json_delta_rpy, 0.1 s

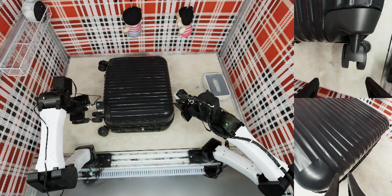R 203 -136 238, 64 58 -51, 73 -66 17, 16. L 182 282 229, 28 -20 -94, -96 -6 -28, 72. Camera -166 17 930, 50 -1 -86, -4 -100 -1

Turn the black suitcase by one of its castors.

{"right": {"position": {"x": -2.7, "y": 3.5, "z": 2.5}, "rotation": {"roll": 0.7, "pitch": -1.0, "yaw": -2.1}, "grip": 0.17}, "left": {"position": {"x": 1.1, "y": -0.7, "z": 1.7}, "rotation": {"roll": -0.6, "pitch": 0.2, "yaw": 1.6}, "grip": 0.80}}
